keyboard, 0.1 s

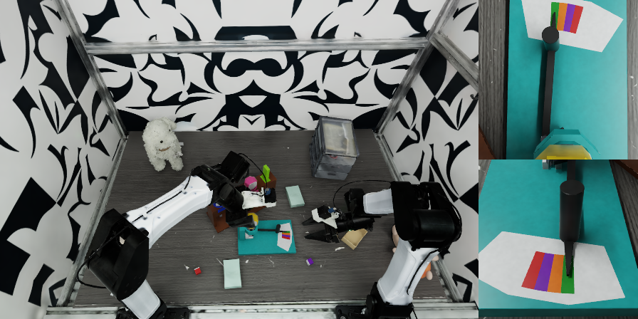R 226 849 385, -91 42 -3, -3 0 100, 45. L 33 739 380, 49 87 2, 3 1 -100, 55. Camera 889, 0 78 63, 100 0 0

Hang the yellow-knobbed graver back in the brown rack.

R> z2 L> a2 r3 s1
